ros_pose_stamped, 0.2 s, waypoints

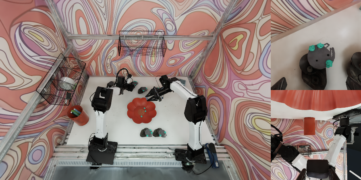R 330 12 191, -34 85 -40, -93 -37 1, 30. L 554 175 77, 74 -40 -54, -47 -88 0, 85. Camera -143 55 895, 61 7 -79, 10 -99 0
right_pose: {position: {x: 0.3297, y: 0.0121, z: 0.1914}, orientation: {x: -0.693, y: 0.470, z: 0.454, w: 0.303}}
right_gripper: {position: 0.0297}
left_pose: {position: {x: 0.5536, y: 0.1754, z: 0.0766}, orientation: {x: 0.851, y: -0.213, z: 0.466, w: 0.118}}
left_gripper: {position: 0.0848}

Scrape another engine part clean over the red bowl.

right_pose: {position: {x: 0.3297, y: 0.0124, z: 0.1915}, orientation: {x: -0.692, y: 0.472, z: 0.455, w: 0.303}}
right_gripper: {position: 0.0000}
left_pose: {position: {x: 0.5507, y: 0.1755, z: 0.0726}, orientation: {x: 0.855, y: -0.209, z: 0.459, w: 0.118}}
left_gripper: {position: 0.0861}
